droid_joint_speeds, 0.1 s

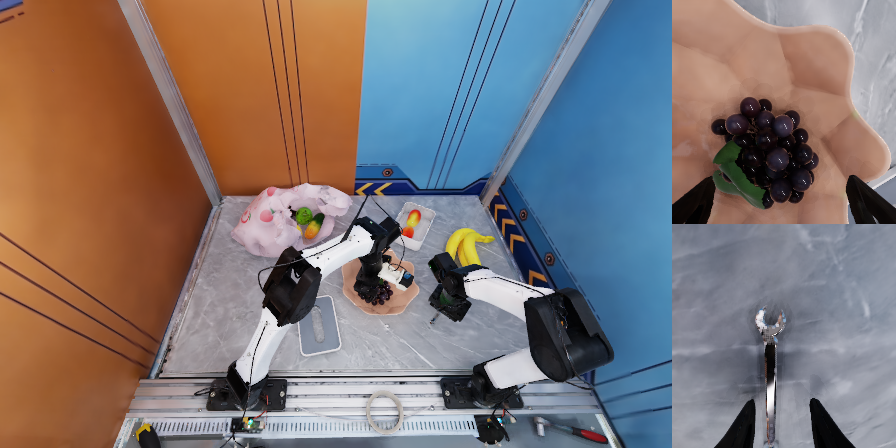R joints 16 85 41 -43 11 58, 226 -268 24, 11 -15 -98, -67 -74 4, 40. L joints -47 127 111 -70 13 69, 279 -47 92, -11 -18 -98, -90 44 2, 95. Camera -142 78 876, 65 -1 -76, -1 -100 0

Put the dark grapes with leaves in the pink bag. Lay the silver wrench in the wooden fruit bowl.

[-0.03, 0.06, 0.00, 0.03, -0.02, -0.03, 0.58, -0.02, 0.05, -0.24, 0.31, -0.03, 0.00, 0.00]
